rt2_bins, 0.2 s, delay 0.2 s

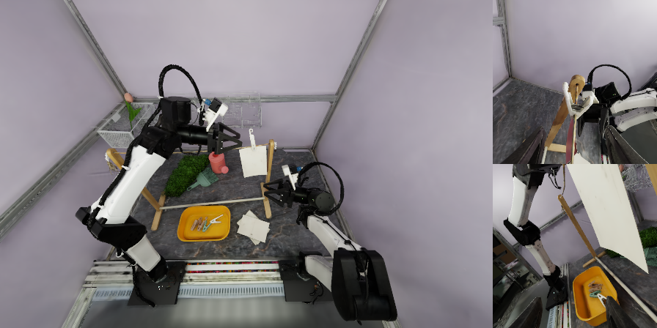R 228 -143 300, 14 99 7, 85 -8 -53, 62. L 318 -35 471, 4 -98 -20, -94 -10 31, 59. Camera -49 -63 792, 64 0 -77, -1 -100 0

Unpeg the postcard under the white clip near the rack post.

0 129 128 128 128 128 128 89 128 128 128 128 129 129 95
